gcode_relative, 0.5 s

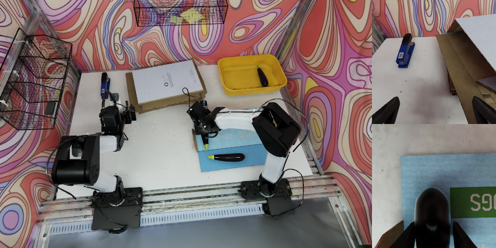R 295 -75 31, 41 1 -91, 4 -100 1, 46. L 381 305 111, 92 8 -38, 6 -100 -5, 90. Camera -189 39 918, 50 -3 -87, -6 -100 0

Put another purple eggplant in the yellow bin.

T1 G91 G1 X-0.4 Y0.2 Z0.1 A0.0 B-0.2 C0.3 S25.6
